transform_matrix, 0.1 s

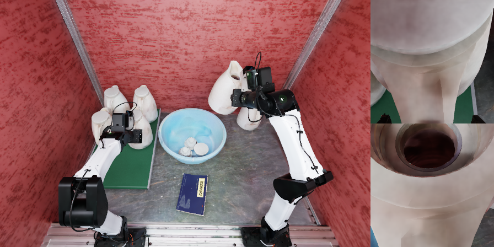R 432 -168 418, 81 11 -58, 7 -99 -9, 24. L 418 299 177, 67 -2 -74, -4 -100 -1, 67. Camera -125 66 867, 67 -3 -74, -2 -100 3
right matrix: 0.585 0.068 0.809 0.432 -0.032 -0.994 0.106 -0.168 0.811 -0.088 -0.579 0.418; gripper: 0.024
left matrix: 0.741 -0.036 0.671 0.418 -0.033 -0.999 -0.017 0.299 0.671 -0.010 -0.741 0.177; gripper: 0.067

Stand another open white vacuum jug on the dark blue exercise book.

right matrix: 0.626 0.029 0.779 0.405 -0.029 -0.998 0.061 -0.155 0.779 -0.061 -0.624 0.401; gripper: 0.000
left matrix: 0.796 -0.037 0.604 0.389 -0.034 -0.999 -0.016 0.300 0.604 -0.008 -0.797 0.177; gripper: 0.068
